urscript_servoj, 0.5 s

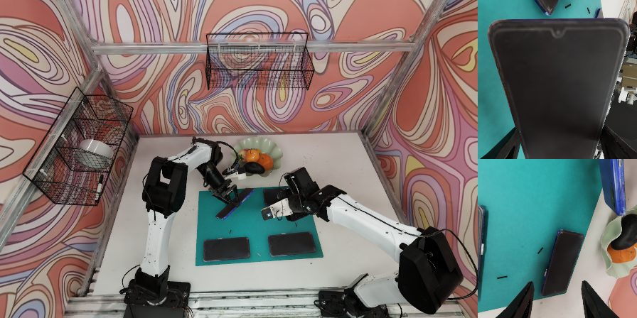R joints 37 83 56 -33 0 -81, 283 -94 119, 40 30 -87, 79 38 49, 49. L joints -17 128 99 -84 45 36, 300 88 81, -48 -59 -65, -47 -46 76, 76. Camera -130 32 888, 62 4 -78, 6 -100 -1
servoj([0.6489, 1.4478, 0.9709, -0.5707, 0.0035, -1.4060]) # right
rq_move(124) # right
servoj([-0.2948, 2.2413, 1.7241, -1.4575, 0.7775, 0.6350]) # left
rq_move(51) # left

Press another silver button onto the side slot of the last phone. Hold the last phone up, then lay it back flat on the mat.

servoj([0.2083, 1.2076, 0.7963, -0.6975, -0.0115, -1.2385]) # right
rq_move(93) # right
servoj([-0.3823, 2.0972, 1.6744, -1.1981, 0.1902, 0.8780]) # left
rq_move(99) # left
